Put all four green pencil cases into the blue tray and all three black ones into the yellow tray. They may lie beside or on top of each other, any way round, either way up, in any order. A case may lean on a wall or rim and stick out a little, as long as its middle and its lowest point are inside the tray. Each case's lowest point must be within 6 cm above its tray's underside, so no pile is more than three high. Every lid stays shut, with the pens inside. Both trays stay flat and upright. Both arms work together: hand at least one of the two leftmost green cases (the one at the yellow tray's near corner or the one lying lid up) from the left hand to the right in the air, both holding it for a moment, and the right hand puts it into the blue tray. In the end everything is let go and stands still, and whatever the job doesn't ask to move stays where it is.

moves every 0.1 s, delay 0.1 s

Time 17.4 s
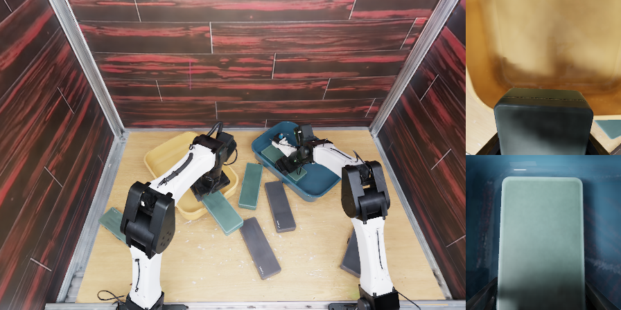C550 R545717416465586537574501567078 L475692364486599507579506561069

R501449503
R500440503503501501500
R500435502503501501500
R497432496504501501500
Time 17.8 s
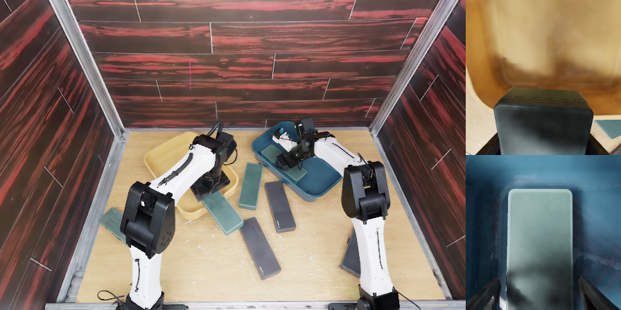C550 R546711416466587536574502567078 L475692364486599507579506561069

R495431491504501501500
R492436481503502502500
R486441474503502502500
R480450467503501502500
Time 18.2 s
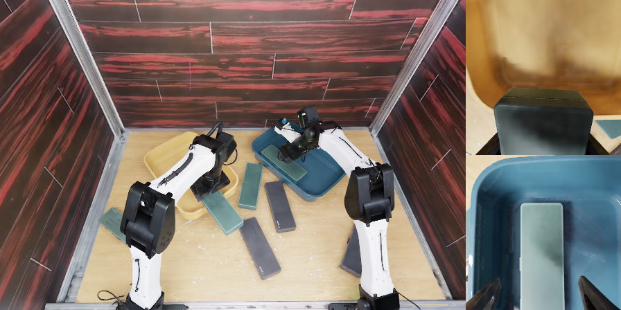C550 R546697415466587537575502566078 L475692364486599507579506561069

R477461461503501501500
R477471460503502501500
R479476462503502501500
R478476467505503502500
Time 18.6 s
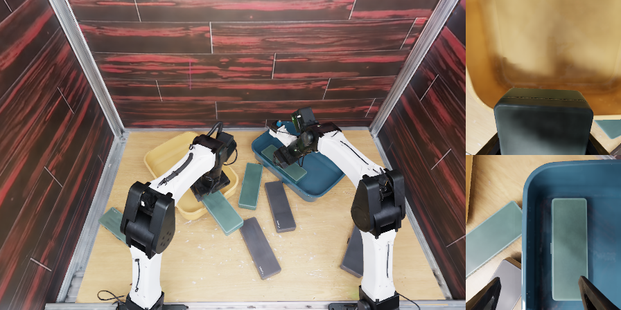C550 R540688402467588535575502566078 L475692364486599507579506561069

R478475470507503503500
R478475470508504503500
R477475470508503504500
R477475470508504504500
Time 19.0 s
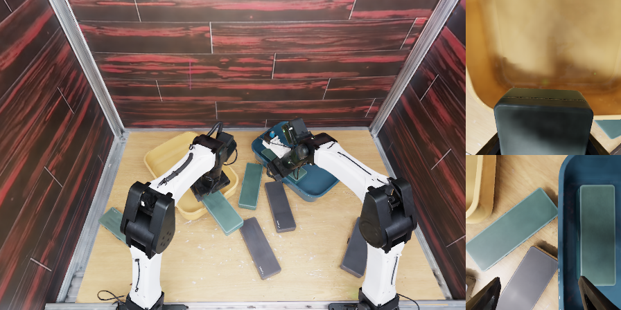C550 R534688389468589534575502566078 L475692364486599507579506561069

R477476471507504504500
R477477470507504504500
R478478470507504504500
R479479469506504504500
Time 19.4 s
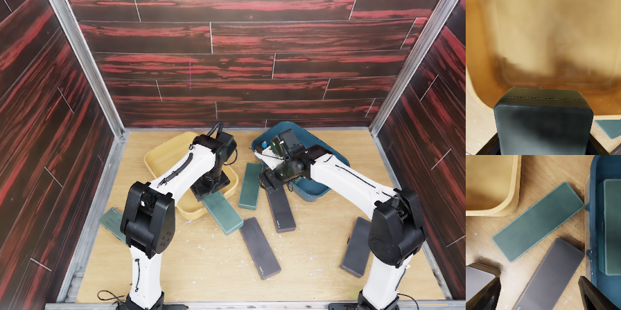C550 R527686377468588535575501566078 L475692364486599507579506561069

R478479469506504504500
R478479470506505505500
R479480469506505505500
R480481468506505505500
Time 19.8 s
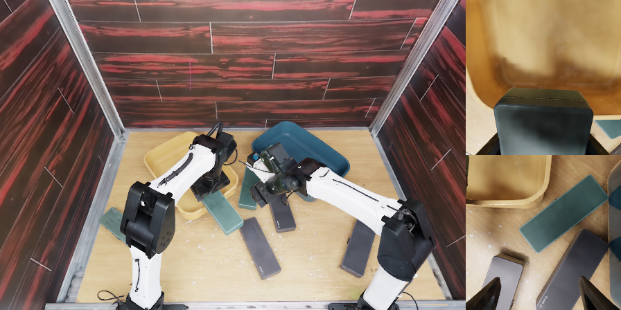C550 R520685364468588535575501566078 L475692364486599507579506561069

R480480469506505505500
R479480469506505505500
R480481469505505505500
R481482468505506504500
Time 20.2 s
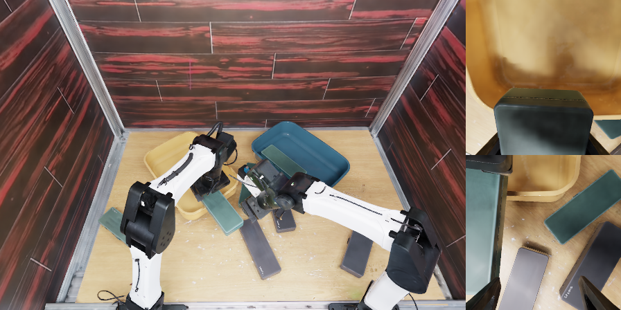C550 R512684350468587537576500565078 L475692364486599507579506561069

R484483470504506504500
R490485479504506504500
R494485483503506504500
R496485486503505503500
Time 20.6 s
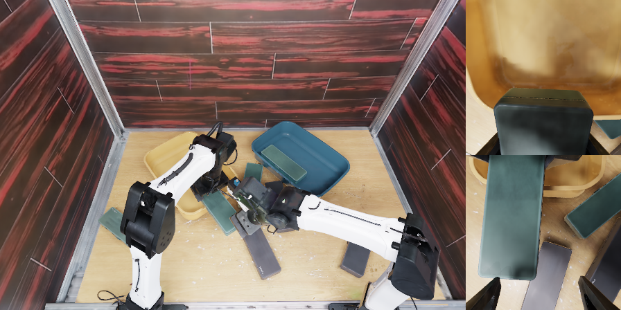C550 R505683340468587538576500564078 L475692364486599507579506561069

R495485485503504503500
R494485486503503503500
R495484490504503504500
R496483493504503504500
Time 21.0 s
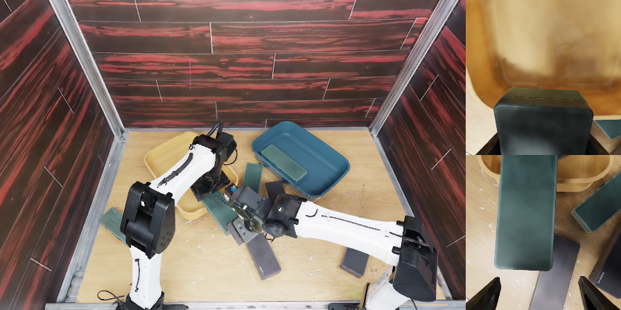C550 R504683335469587539577499563078 L475692364486599507579506561069

R496483494504503504500
R496483494503503504500
R496483494503503504500
R495482495504503504500
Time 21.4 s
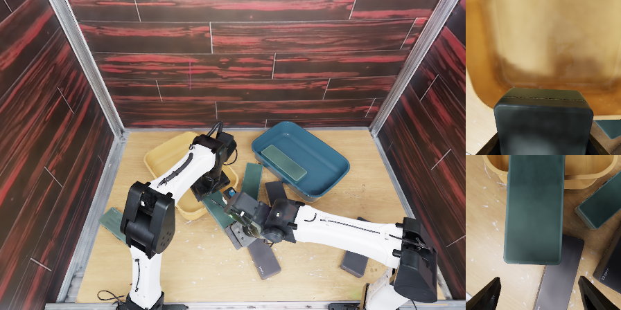C550 R503683332470587539578499563078 L475692364486599507579506561069

R496482498504502505500
R496482501504502505500
R497482503504502505500
R497482503504502505500
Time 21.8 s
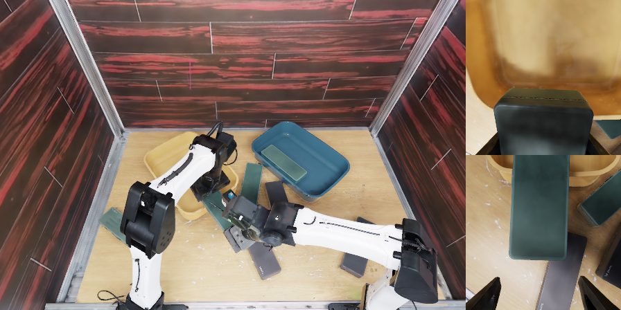C550 R502683330470587539578499562078 L475692364486599507579506561069

R497482503504502505500
R497482503504501505500
R497482502503501505500
R496484502503500504500
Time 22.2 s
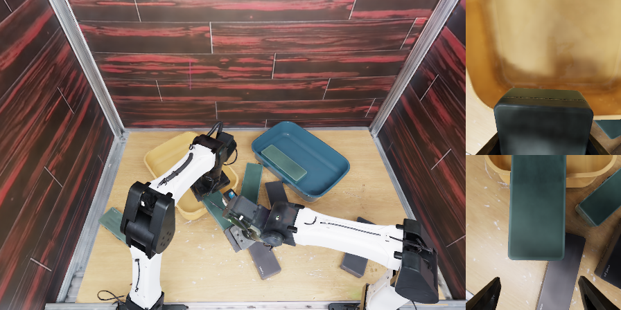C550 R502682331470586541579499561078 L475692364486599507579506561069

R497490501502500503500
R499498500
R500502500
R500503500
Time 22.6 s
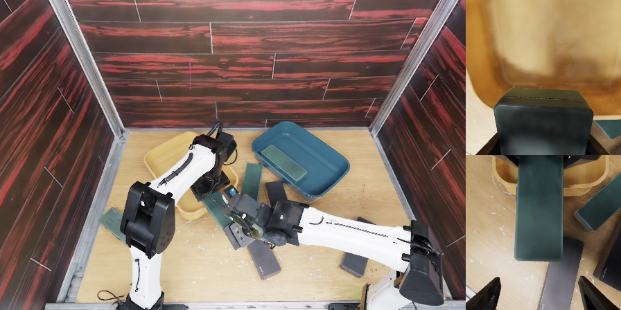C550 R502678331467584543579500561078 L475692364486599507579506561069

R500503500
R500503500
R500503500
R501503500
R501503499
R501503499
R501503500
R497511503499500499517
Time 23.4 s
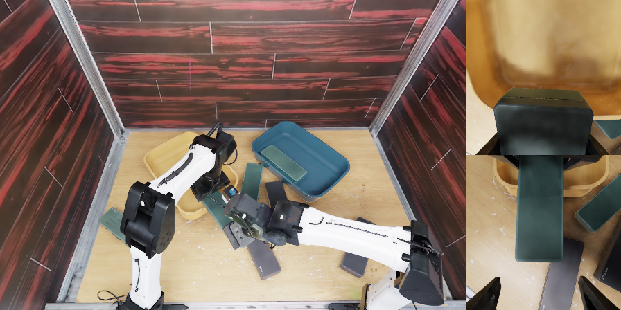C550 R501678331467584543579500561078 L475692364486599507579506561069

R493518507499500499517
R490525511499500499510
R489529512
R490528512
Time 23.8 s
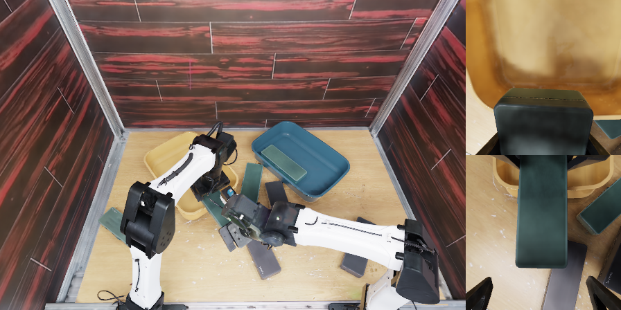C550 R500682332467584543579501561094 L475692364486599507579506561069

R491520510
R492516508
R493515507
R494516506
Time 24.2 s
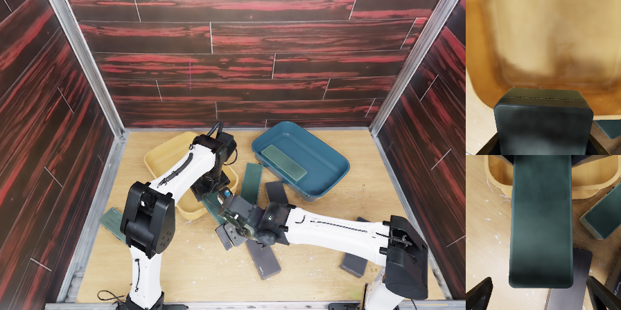C550 R497686335467584543580501560094 L475692364486599507579506561069

R495517506
R496515505
R497515505
R497515505
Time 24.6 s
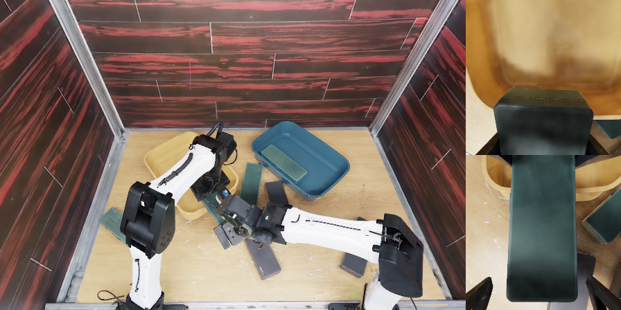C550 R496689336466583544580501560094 L475692364486599507579506561069

R497516504
R498515503
R499512502
R499510501
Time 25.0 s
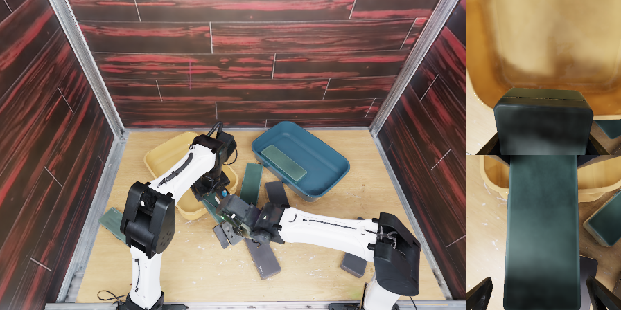C550 R495690337466583544580501560094 L475692364486599507579506561069

R500510501
R500510501
R500510501
R500509500
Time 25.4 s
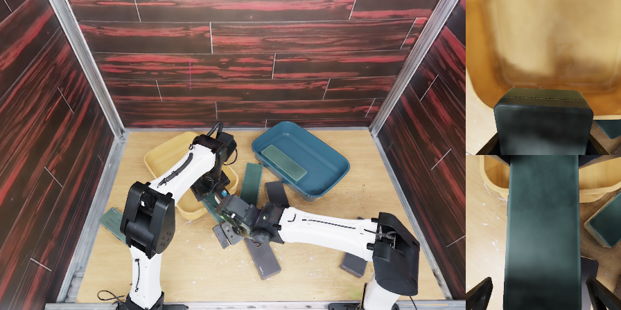C550 R495691338466584543580501561094 L475692364486599507579506561069

R500506500
R500502500
hold
hold
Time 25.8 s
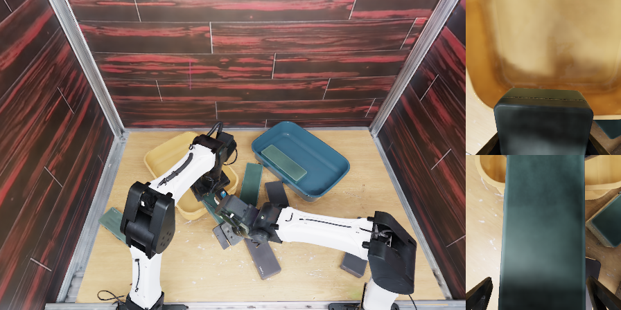C550 R495693338467585542579500561094 L475692364486599507579506561069

hold
hold
R500500500500500500462
R500500500500500500462
R500500500501500500480
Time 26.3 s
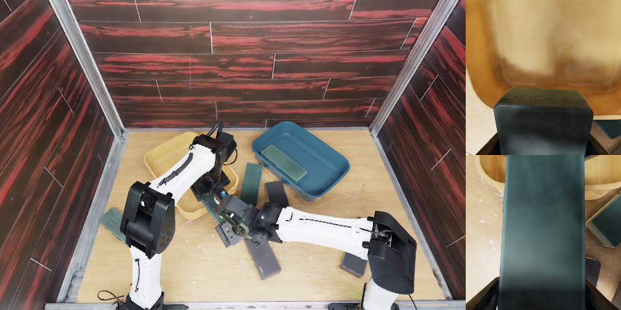C550 R495693338467585542579500561073 L475692364486599507579507561069

R499499499500500500489
R499499499500500500489
R500499500500500500489
R500499500
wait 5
L501501501500499499523
L501500501500499499523
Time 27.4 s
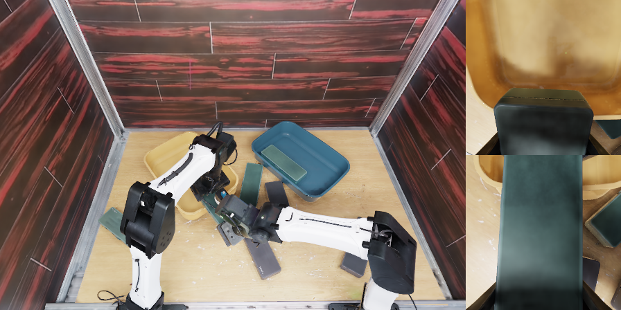C550 R495693338467585542579500561069 L475692364486599507579507561072

L500500501500499500517
hold
hold
L499502500
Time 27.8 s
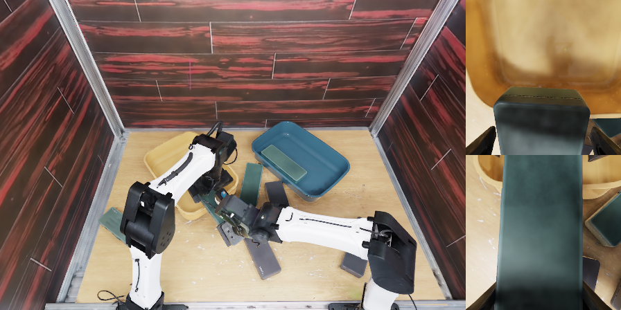C550 R495693338467585542579500561069 L476692365487599507579506562092

L499491500
L498480500
L492470496
L483469489499500502500
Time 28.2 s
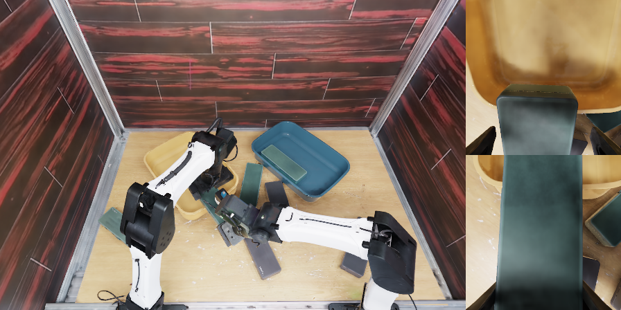C550 R496693338467585542579500561069 L476687366488599510579503562092

R506499492 L469479480500498505500
R512499484 L460486475503497507500
R523491483 L454496474505496509500
R527476485502500503490 L454504478506496509500
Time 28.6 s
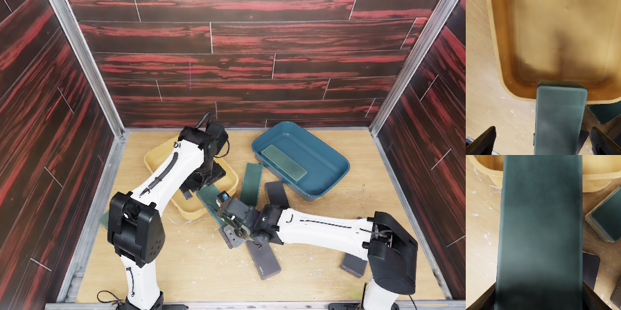C550 R498696336470586541579499562069 L469679360487598512576502565092

R527464501503501505490 L455510484508495509500
R528463513503501504490 L457513487509496510500
R531475523 L457513488509496510500
R534485526500499499490 L458512489510496510500
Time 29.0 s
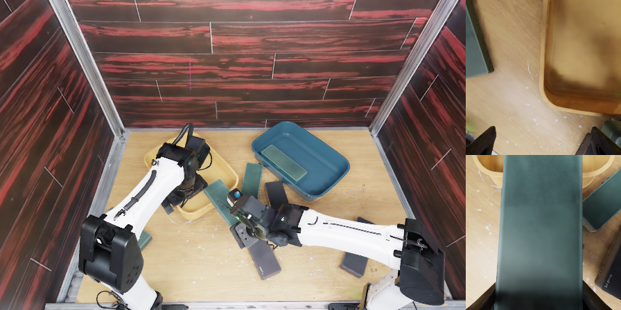C550 R505688335466584542579501561069 L457680352480597516572503569092

R533490525500496500490 L457511490510496510500
R531491523500495500490 L457511489510496511500
R530493522501494501490 L457511489509496511500
R528494523501494501490 L457511489509496511500
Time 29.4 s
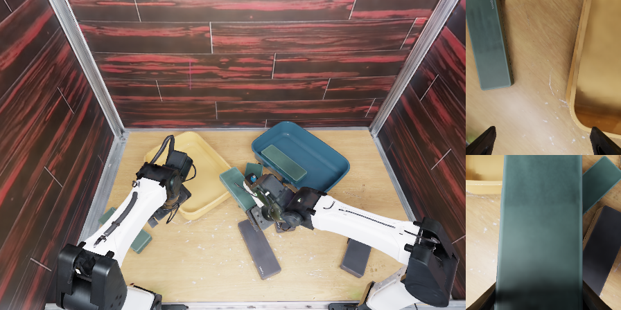C550 R516685346469585542581500559069 L444683346472593523567501574092

R527496523502494501490 L457514489508496512500
R526495525502494502490 L458516488508497512500
R525494525503493503490 L460521489508497512500
R523493526503493503490 L462524491508497512500
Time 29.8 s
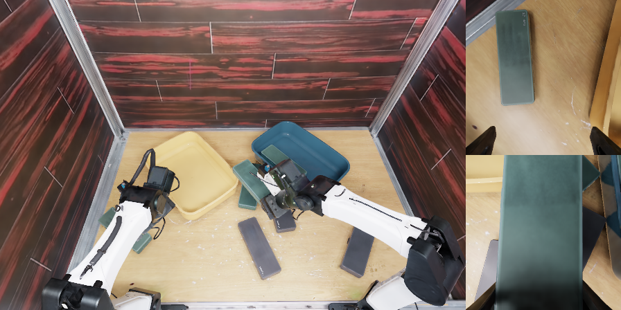C550 R528686356471586541581499559069 L430687339462588530561499580092

R522494527503493503490 L465529494508497512500
R521495527503493503490 L468532497508497513500
R520495530503493503490 L475528500507497512500
R519494532503493503490 L481522503507498510500
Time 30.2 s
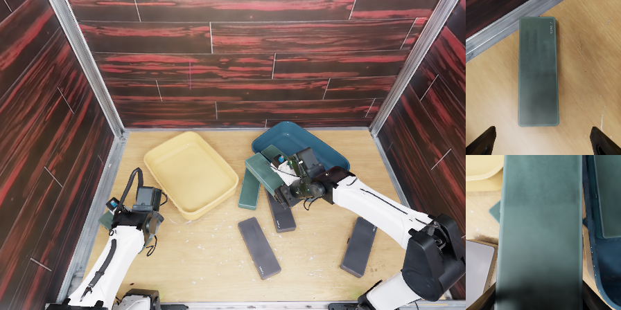C550 R539687365470587540580500560069 L420697333454583532556500583092

R518492534504493504490 L487510508506499508500
R519492533504493504490 L491504507505500506500
R519493532504493503490 L493500506503500505500
R519494532503494503490 L494502502501500504500
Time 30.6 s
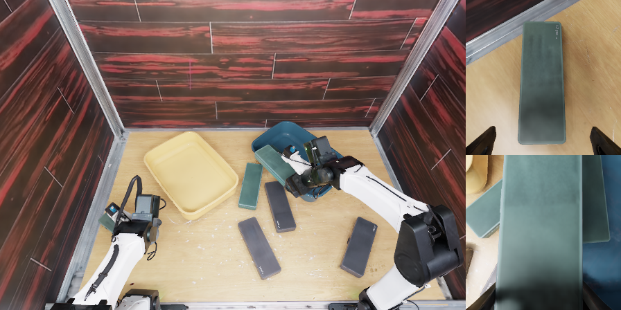C550 R548688376470586540580500560069 L417700334450579536555497583092

R519494531503494503490 L495504500499500504500
R521494530502494503490 L495505499498500504500
R522496528501493503490 L496504498498500503500
R522497528501493503490 L497504498498500502500
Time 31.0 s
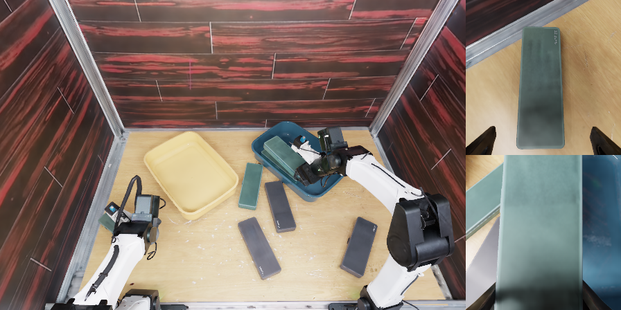C550 R557688387469585542579499561069 L417700334448577537555497584092

R521499526501493503490 L498503499
R521500525501494502490
R521502525501494503490
R520503523500494503490
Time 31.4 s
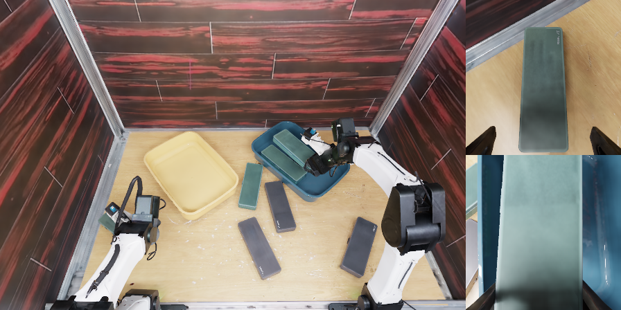C550 R567689397468585542578499562069 L416701334447577536555499584092

R512502516500494503490
R509502512500494503490
R506501509500495503490
R505500510501495503490
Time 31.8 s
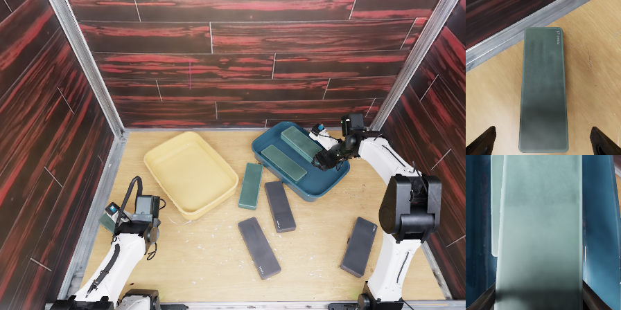C550 R575691404468586541578499563069 L416701334447577536555499584092

R503500509500495504490
R504500507500496504490
R503499506500497504490
R501499504500497503490
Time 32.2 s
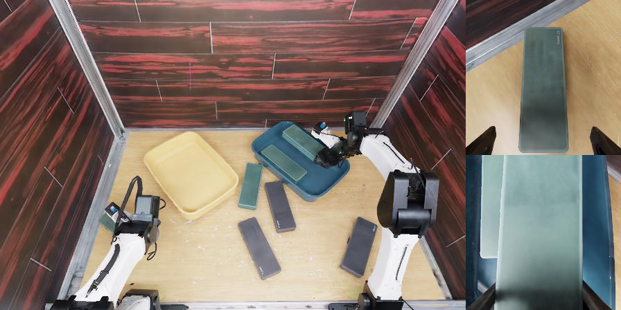C550 R578693407467585541576498565069 L416701334447577536555499584092

R500499504500497503490
R500499505500497504490
R500500504500497504490
R499499503500497504490
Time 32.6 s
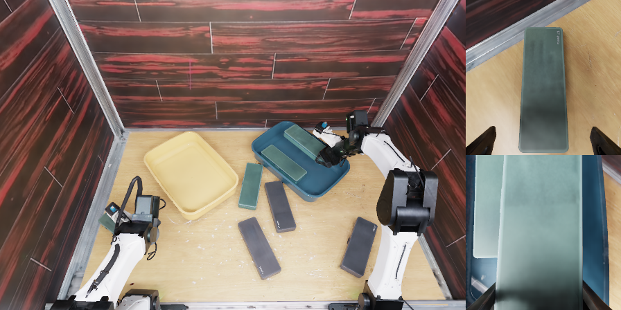C550 R579693409467586540576498565069 L416701334447577536555499584092

R497498501500497504490
R495497500500497504490
R494496500501497504490
R494497500501498504490
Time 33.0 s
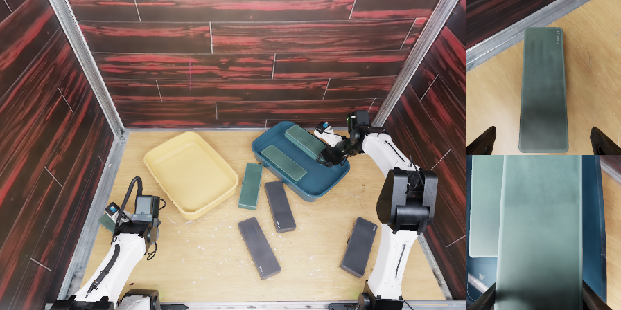C550 R580694409467586540576499565069 L416701334447577536555499584092

R494497500500498504490
R495497500500498503490
R497497500
R498499500
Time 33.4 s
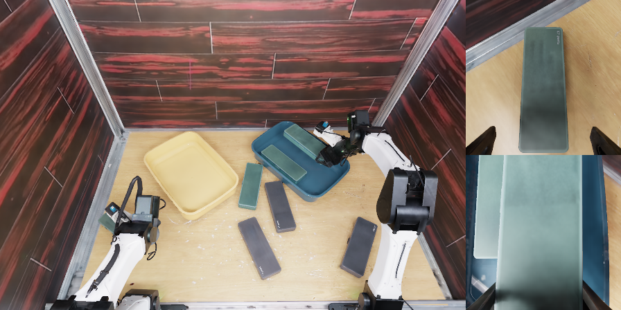C550 R579693409464585540575500566069 L416701334447577536555499584092

hold
hold
hold
hold
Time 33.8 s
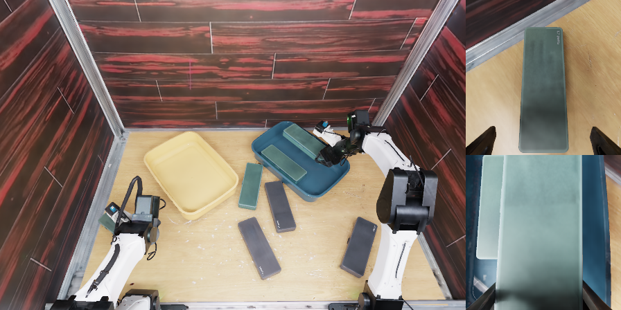C550 R579693409463584539574501567069 L416701334447577536555499584092

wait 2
R501509500 L501507500
R500519500 L502514500
R500532500 L502522501
R500542499 L503524505
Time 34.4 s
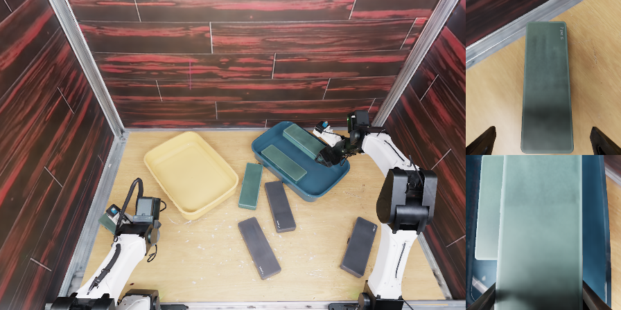C550 R579695409463584540574501567069 L416704333447578533555502584092

R500534500 L503514508504499500500
R500528502 L502509511506499500500
R500521505504500500490 L502506512507499500500
R500522504504500500490 L502508510506500500500
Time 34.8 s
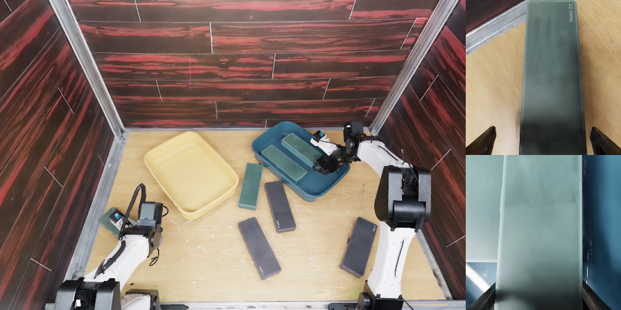C550 R579705408463585537574503567069 L416711332447578532554503584092

R500521502 L502507508505500500500
R500519501 L502504509505500500500
R499516501 L502503509505500500500
R499514501 L502503508504500501500
